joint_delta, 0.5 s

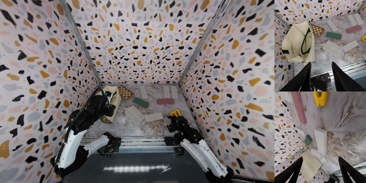R joints 28 15 26 -56 1 107, 146 -231 118, 63 31 -71, -73 -6 -68, 91. L joints -32 55 95 -88 -12 -13, 164 241 364, 69 -18 -70, -25 -97 -1, 49. Camera -131 66 885, 64 -2 -77, -1 -100 1

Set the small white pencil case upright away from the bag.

R495481494494480512500 L500500500500500500501
